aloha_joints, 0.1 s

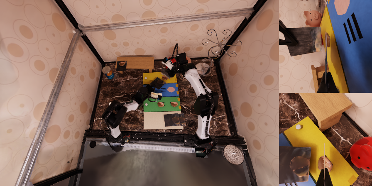R joints 21 126 115 -44 -24 -30, 520 -88 163, 40 53 -75, 80 -60 0, 2. L joints -35 110 49 42 2 91, 415 12 102, 76 -56 -34, -27 20 -94, 2. Camera 0 0 962, 37 15 -92, 5 -99 -14
[-0.615, 1.921, 0.849, 0.731, 0.030, 1.582, 0.02, 0.360, 2.195, 2.012, -0.765, -0.412, -0.524, 0.02]

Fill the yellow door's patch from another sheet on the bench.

[-0.616, 1.933, 0.850, 0.729, 0.025, 1.588, 0.00, 0.352, 2.212, 2.021, -0.768, -0.427, -0.535, 0.00]
